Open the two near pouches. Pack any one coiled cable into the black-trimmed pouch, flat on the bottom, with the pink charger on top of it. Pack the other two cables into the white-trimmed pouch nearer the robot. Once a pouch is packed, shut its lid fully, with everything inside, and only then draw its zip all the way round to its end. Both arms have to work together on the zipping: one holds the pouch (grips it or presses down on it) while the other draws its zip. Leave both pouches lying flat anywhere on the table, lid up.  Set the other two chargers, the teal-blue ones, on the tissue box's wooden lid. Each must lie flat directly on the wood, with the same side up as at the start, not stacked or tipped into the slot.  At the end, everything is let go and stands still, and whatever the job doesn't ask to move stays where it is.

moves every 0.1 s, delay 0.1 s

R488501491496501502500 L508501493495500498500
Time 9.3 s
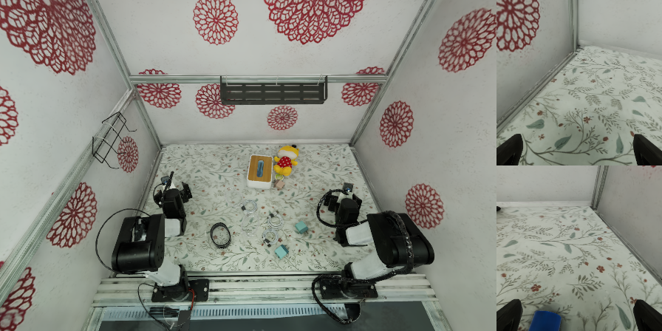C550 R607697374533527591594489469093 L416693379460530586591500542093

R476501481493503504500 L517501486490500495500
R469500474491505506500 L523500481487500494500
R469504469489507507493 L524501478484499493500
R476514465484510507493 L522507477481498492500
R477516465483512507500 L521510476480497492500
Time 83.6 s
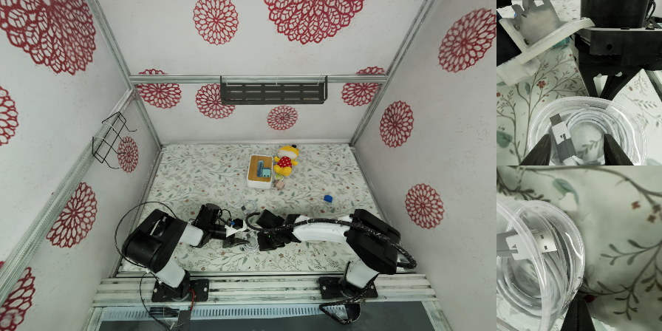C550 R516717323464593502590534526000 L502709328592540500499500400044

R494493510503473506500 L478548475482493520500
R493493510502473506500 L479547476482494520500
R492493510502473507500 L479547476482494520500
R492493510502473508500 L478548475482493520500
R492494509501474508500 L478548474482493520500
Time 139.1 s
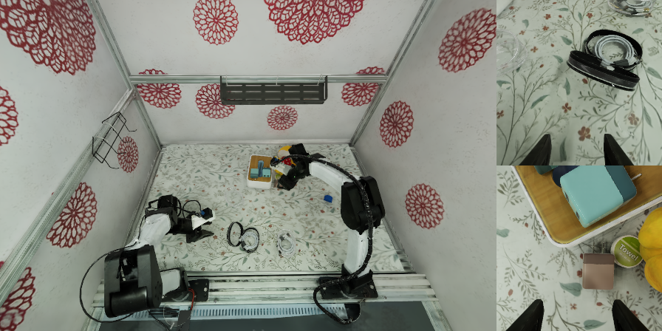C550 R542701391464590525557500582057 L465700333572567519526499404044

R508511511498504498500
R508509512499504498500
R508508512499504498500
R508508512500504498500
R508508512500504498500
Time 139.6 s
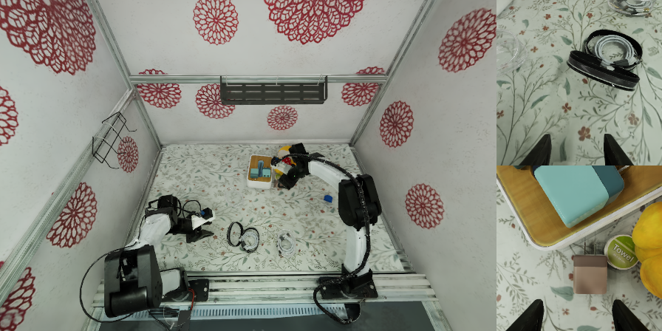C550 R543703394464590525559501581057 L465700333572567519526499404044

R507507509500503498500
R506505508
R505504508
R505503508
R505503508
R505503507
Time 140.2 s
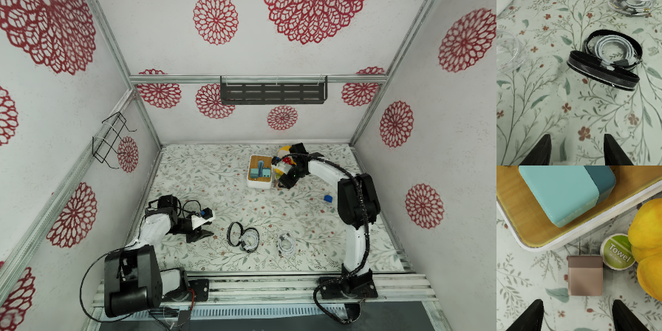C550 R543704395465590525560501580057 L465700333572567519526499404044

R505504507
R504504505
R503503504
R503502504
R503502504
R503502504
R503502504
R503502504
R502502503
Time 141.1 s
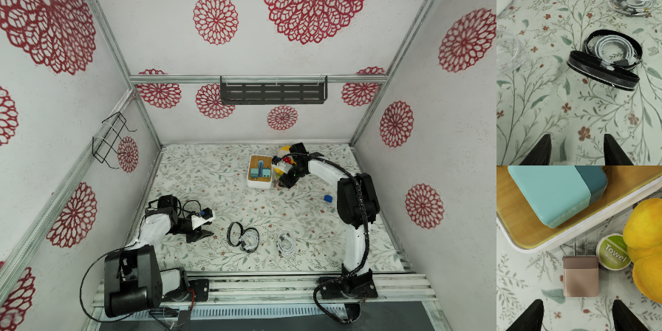C550 R544704396466590525561500580057 L465700333572567519526499404044

R502502501
hold
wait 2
R495512502
R490524504500499500500
R490530503
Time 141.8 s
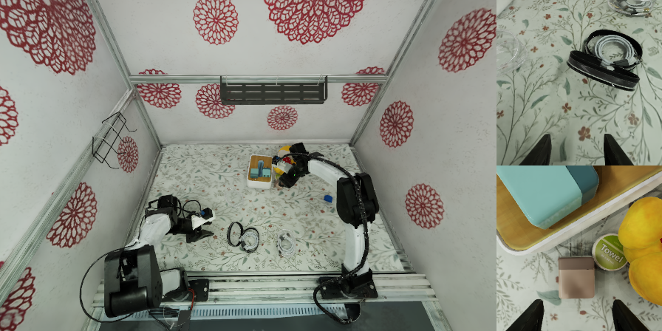C550 R544706397466590526562500579057 L465700333572567519526499404044

R493530501
R494526494498498500500
R496524491497498500500
R496518490497498500500
R495514490497498500500
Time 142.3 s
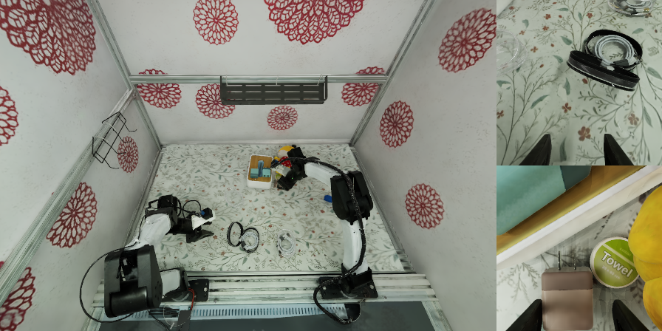C550 R544715398467591525562500579057 L465700333572567519526499404044

R495509491498498500475
R495507492498498500475
R495507491498498500487
R495507491498498500492
R495507491498498500492
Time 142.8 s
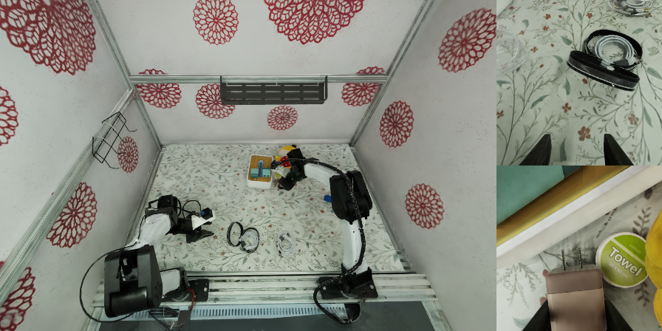C550 R544716398467591526562500579040 L465700333572567519526499404044

R495507491498498500492
R495507491
R495507491
R498503486496498500490
R502498482495497499490
R507486483496501498490
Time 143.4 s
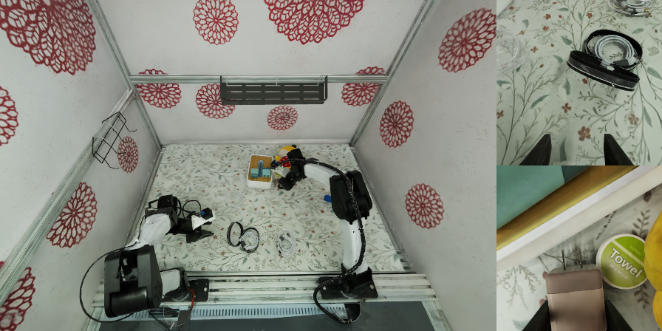C550 R544716399466591526562500579040 L465700333572567519526499404044

R511473484498504498490
R509461479500511498490
R506449477505517499490
R496450471506521499490
R488457466506522500490
